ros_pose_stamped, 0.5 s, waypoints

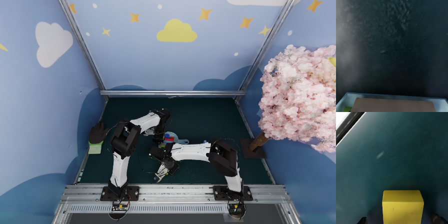R 125 42 19, 0 0 -100, 68 74 0, 54. L 320 102 38, -1 -1 -100, 99 -13 -1, 74. Camera -135 56 869, 64 -1 -77, 0 -100 1
right_pose: {position: {x: 0.1253, y: 0.0420, z: 0.0186}, orientation: {x: -0.364, y: -0.932, z: 0.002, w: 0.000}}
right_gripper: {position: 0.0541}
left_pose: {position: {x: 0.3201, y: 0.1024, z: 0.0380}, orientation: {x: -0.752, y: -0.659, z: 0.006, w: 0.001}}
left_gripper: {position: 0.0736}

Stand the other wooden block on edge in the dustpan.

right_pose: {position: {x: 0.1261, y: 0.0430, z: 0.0175}, orientation: {x: -0.364, y: -0.931, z: 0.000, w: 0.000}}
right_gripper: {position: 0.0552}
left_pose: {position: {x: 0.3158, y: 0.0988, z: 0.0343}, orientation: {x: -0.758, y: -0.652, z: 0.006, w: 0.002}}
left_gripper: {position: 0.0632}
